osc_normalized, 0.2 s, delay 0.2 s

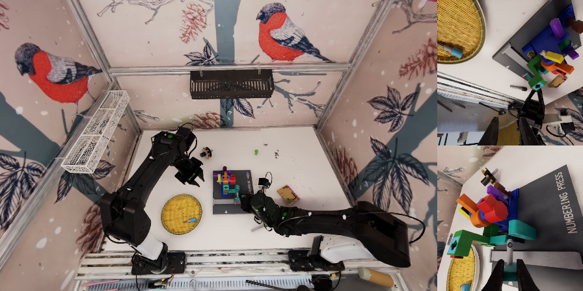R 235 -36 105, 72 45 -53, 2 -77 -64, 11. L 248 141 216, -11 -41 -90, 72 -66 21, 22. Camera -119 63 883, 64 0 -77, -2 -100 -1

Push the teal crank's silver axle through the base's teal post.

[0.003, 0.000, 0.002, 0.000, 0.000, 0.000, 1.00, 0.000, 0.000, 0.000, 0.000, 0.000, 0.000, 0.51]
